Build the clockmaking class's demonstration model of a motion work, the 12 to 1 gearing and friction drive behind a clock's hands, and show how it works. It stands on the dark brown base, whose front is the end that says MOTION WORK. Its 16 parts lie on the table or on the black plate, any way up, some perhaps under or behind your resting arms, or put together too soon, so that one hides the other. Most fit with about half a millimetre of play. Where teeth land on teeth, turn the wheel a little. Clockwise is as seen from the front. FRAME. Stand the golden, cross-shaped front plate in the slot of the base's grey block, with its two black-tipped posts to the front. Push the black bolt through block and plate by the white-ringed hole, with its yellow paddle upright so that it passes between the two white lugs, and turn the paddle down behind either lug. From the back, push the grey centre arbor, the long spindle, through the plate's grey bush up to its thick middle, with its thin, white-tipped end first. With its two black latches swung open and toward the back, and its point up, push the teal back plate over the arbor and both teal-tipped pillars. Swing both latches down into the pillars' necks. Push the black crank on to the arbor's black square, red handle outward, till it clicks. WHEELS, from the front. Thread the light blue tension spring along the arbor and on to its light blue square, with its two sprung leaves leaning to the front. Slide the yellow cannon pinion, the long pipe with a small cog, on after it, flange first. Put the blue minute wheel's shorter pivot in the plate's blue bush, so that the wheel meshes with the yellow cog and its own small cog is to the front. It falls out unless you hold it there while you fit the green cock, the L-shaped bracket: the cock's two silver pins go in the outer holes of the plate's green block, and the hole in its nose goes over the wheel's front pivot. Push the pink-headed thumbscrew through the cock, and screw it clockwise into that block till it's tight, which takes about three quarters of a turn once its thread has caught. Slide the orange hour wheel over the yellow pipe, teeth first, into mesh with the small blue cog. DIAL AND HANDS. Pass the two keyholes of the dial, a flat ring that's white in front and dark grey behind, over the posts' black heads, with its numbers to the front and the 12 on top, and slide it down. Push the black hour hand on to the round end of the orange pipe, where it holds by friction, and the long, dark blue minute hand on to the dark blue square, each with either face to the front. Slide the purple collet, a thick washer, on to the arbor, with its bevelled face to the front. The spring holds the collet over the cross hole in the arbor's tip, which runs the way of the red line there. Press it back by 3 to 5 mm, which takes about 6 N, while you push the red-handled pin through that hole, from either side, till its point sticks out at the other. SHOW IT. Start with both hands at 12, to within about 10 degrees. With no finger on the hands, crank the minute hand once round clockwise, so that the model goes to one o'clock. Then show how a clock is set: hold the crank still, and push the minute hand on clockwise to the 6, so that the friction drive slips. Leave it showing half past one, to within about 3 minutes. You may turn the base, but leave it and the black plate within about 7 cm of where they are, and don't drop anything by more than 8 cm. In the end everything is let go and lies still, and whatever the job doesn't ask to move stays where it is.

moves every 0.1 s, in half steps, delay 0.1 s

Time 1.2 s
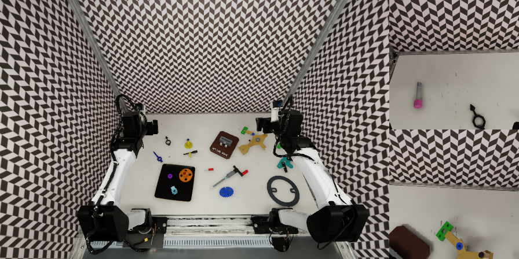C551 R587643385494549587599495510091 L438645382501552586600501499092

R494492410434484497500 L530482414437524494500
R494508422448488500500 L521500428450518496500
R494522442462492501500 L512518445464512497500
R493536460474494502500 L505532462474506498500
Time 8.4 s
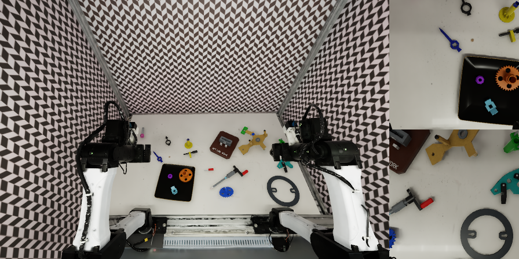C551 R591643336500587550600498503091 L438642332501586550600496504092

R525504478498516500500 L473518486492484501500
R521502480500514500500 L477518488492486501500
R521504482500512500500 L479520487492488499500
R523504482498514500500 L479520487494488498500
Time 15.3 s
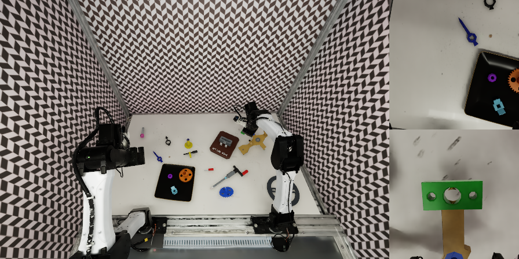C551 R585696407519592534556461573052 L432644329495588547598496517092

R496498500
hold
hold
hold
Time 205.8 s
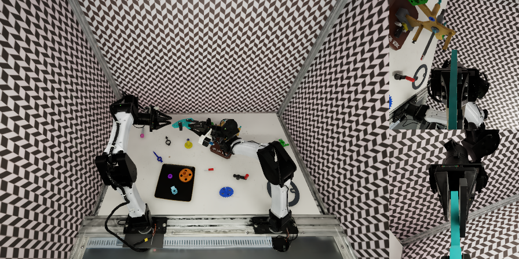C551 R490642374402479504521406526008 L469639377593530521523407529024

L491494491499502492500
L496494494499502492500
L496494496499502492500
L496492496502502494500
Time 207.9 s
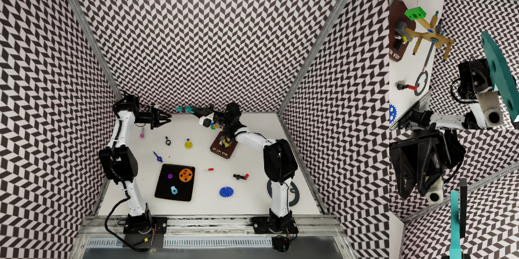C551 R495635394403489520518410540008 L468645386594526521521405522024

R518544587459514483493 L528524582532502504500
R513540567467512486493 L523520567526502504500
R521544565465512486493 L525520568528500504500
R522552563463512485493 L529516572532500504500
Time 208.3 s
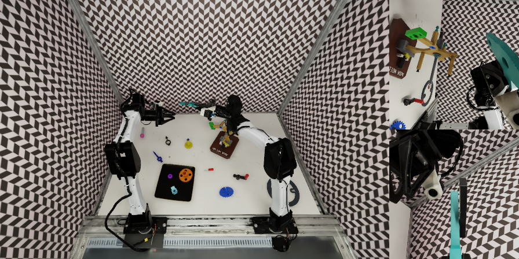C551 R499635403404497527517415550008 L472650396595524521522403512024

R529548568459514485493 L538520584538500503500
R522546555467510488493 L531520568528500504500
R528552552465512488493 L533520572530498502500
R530558550463512487493 L537514574536498501500
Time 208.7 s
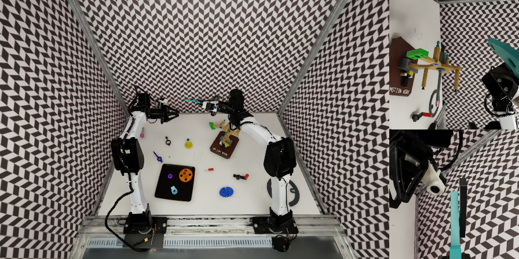C551 R503635409406504533517421558008 L476655404595521521522402502024

R536560554459514487493 L546514583544500501500
R548562553457516487493 L556522584546500499500
R556568550453516487493 L564522584548500497500
R549570543455514487493 L557514570546498495500
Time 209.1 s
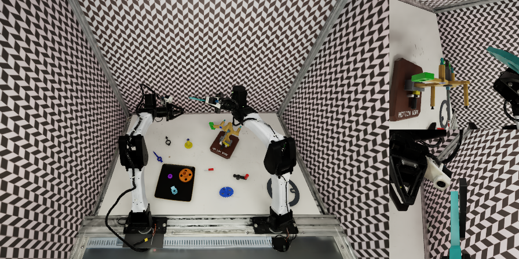C551 R512639417410516541519431569007 L483662415596516522520403485024

R553576538453514487493 L563508564552498492500
R557584534451516487493 L566502559555500490500
R546578525457512489493 L556496548549498490500
R552582522455514489493 L561498538549500488500
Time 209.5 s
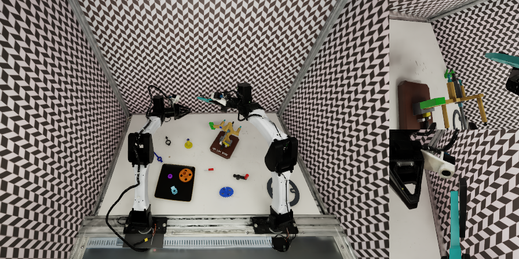C551 R522644422416528546523443579008 L493668422597508521515407467024

R558586520453516489493 L564496528551500486500
R545576515459512493493 L554488522547498487500
R553580512457514493493 L559492510547500483500
R559584508453514491493 L562494500549502481500
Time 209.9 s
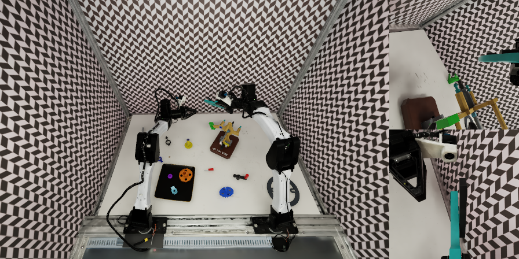C551 R530650423421538547528454584008 L500673424598501518510412454024

R548574505459512493493 L552488498545500483500
R556576500457514493493 L555494482547502479500
R560582494453514493493 L556494468548504477500
R548572493460512495493 L544488473544502477500
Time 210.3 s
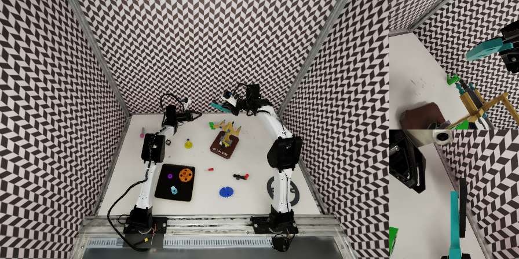C551 R540658424428551546535469588008 L510678422599491511500422438024

R551572490458512497493 L529482482533498482500
R549572485458512497493 L511468491523494486500
R545568485460510497493 L504458498517492489500
R531558490468506498493 L500462504513492491500
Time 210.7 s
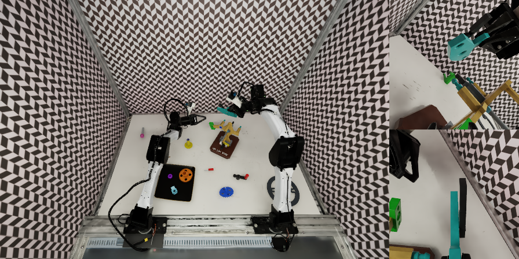C551 R550664422433561544542482589008 L514680419599486506495428431024

R525552488472506500493 L500466506509492491500
R519548487474504500493 L500468506507492491500
R519546485474504502493 L500470506507492491500
R519544487476504502493 L502476504506494494500
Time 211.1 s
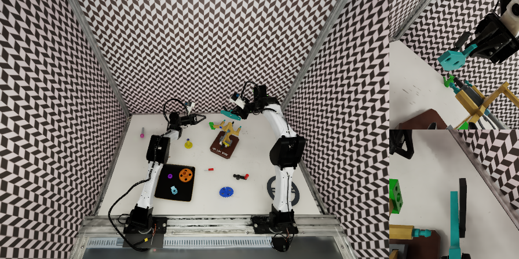C551 R554668420437566541545489588008 L514678419598484508495430429024

R515540491478502502493 L502482502504496498500
R513538491480502501493 L502488500
R510536493480502503493 L500490500
R511538491480502503493 L500492498
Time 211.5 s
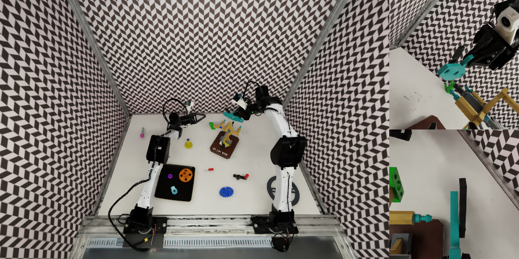C551 R557669419439569539548494587008 L514677420598482511495431428024

R510536493482500503493 L500492498
R504534496484500503493 L500492498
R500532500488498505493 L500494498
R496530500488498505493
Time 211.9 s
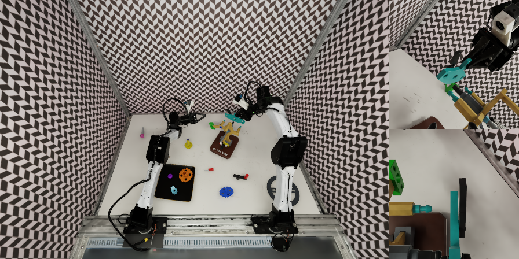C551 R559670418440570537550497587008 L514676420598482510495432427024

R494530500490496505493 L502506498
R494530500490496505493 L500512500
R494528500490496505493 L500512500
R494526500492496505493 L500508498
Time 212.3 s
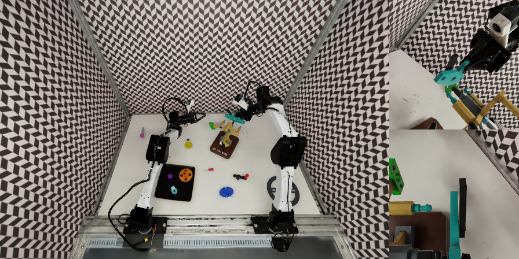C551 R559672418440571536550498587008 L514675420598483511496431427024

R494514498494496504493 L502506498
R494500496 L502506498
R494490496
R496490498
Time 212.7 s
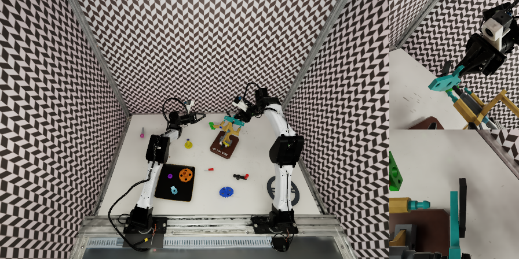C551 R559675418438571533549502587008 L514676420598483511496431428024

R498492498
R500494500
R500496500
R502496500
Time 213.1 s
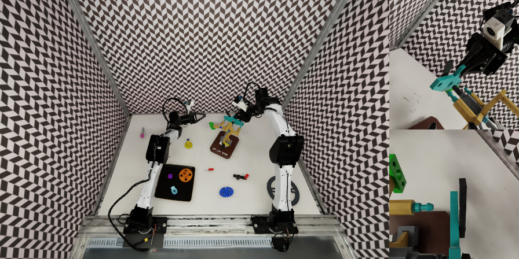C551 R558674418438571533549502587008 L514676420598483511496431428024

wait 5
R498496498502502500493
R496494498
R493496492
R491490487
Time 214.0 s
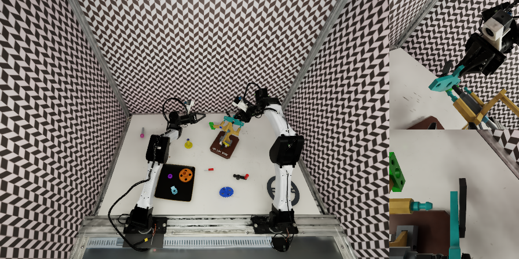C551 R559676418438571533548502587008 L514676420598483510496431428024

R493488486
R496480494506504500493
R498478500506504500493
R498482500504504500493
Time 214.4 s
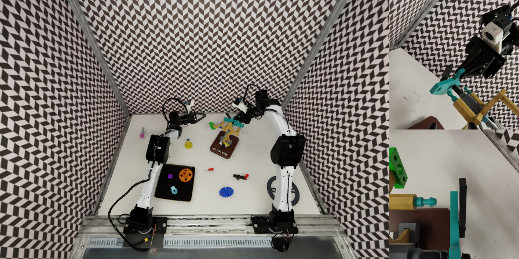C551 R559676417438571533549502587008 L514676420598483510496431428024

R498486498
R498486498
R498488496
R498490498
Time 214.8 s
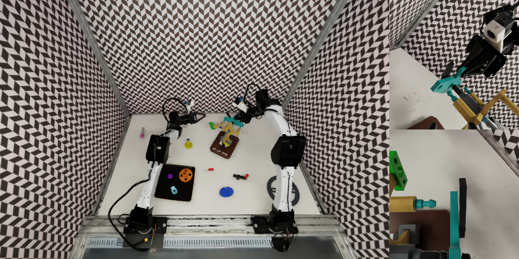C551 R559675417438570534549502587008 L514676420598483510496431428024

R498496500
hold
R498506500
R496504500
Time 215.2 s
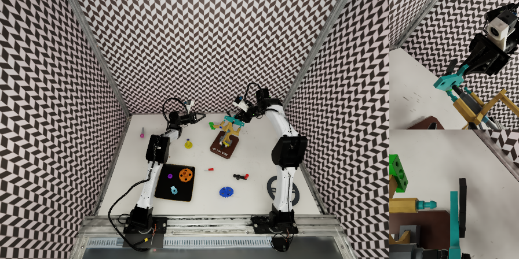C551 R559673416438570535550501586008 L514676420598483510496431428024

R498504500
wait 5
R498502496
R496500494502500500493
R493500488
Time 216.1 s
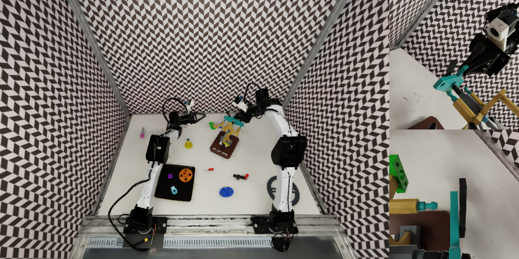C551 R558674416438571535550501587008 L514676420598483510496431428024

R491496485500500500493
R491486489
R493480492
R496486494
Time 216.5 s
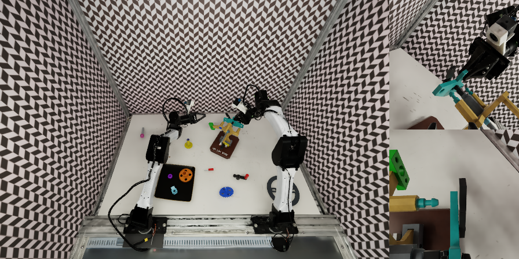C551 R557675415439571534550501587008 L514676420598483510496431428024

R498490494
R496492494
R496492494
R496492494
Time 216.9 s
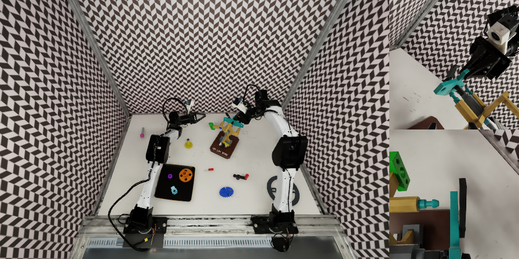C551 R558675415439571535550501586008 L514676420598483510496431428024

R496492494
R496496496
R496498496
R496500496
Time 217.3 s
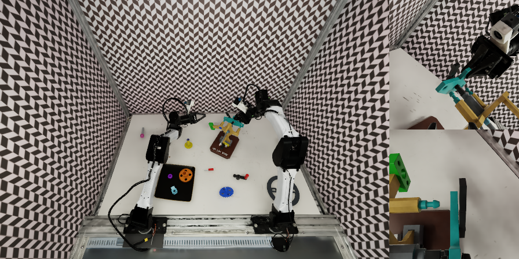C551 R557673415439571535550500586008 L514676420598483510496431428024

hold
hold
R504500500
R504500500
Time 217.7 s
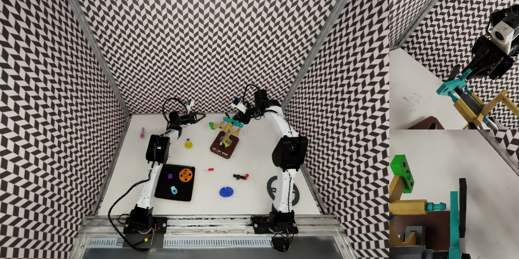C551 R556674414439571535550501587008 L514676420598483510496431428024

R504500500
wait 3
R500500498
R496498494
R493498492502500500493
R493496492
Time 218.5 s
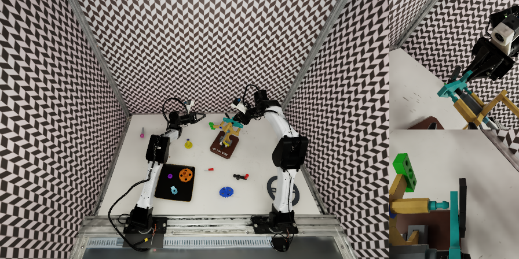C551 R556674413438571534550502587008 L514676420598483510496431428024

R494494494
R489496493506500498493
R487500491
R485502489
